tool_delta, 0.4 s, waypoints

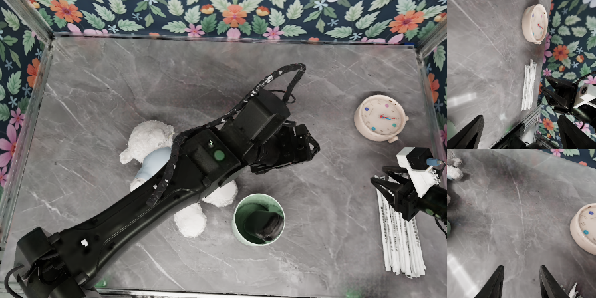R 344 629 141, -54 60 59, 77 8 63, 40. L 145 566 176, 75 65 14, 65 -76 3, 84. Camera 762, -1 95 31, 100 1 0

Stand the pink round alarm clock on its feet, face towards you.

R459635527469460521496 L540518572471500550501
